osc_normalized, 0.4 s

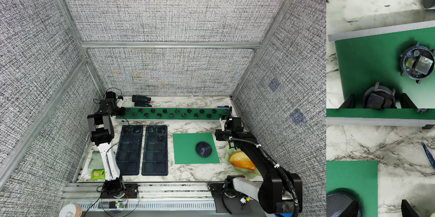R 297 -304 115, 55 0 -83, 0 -100 0, 52. L 518 389 46, 39 -6 -92, -15 -99 0, 52. Camera -131 69 885, 64 -1 -77, -1 -100 1

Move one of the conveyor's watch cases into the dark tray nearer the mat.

[0.000, 0.000, 0.000, 0.000, 0.000, 0.000, -0.12, -0.011, -0.001, 0.023, 0.000, 0.004, 0.000, 0.43]
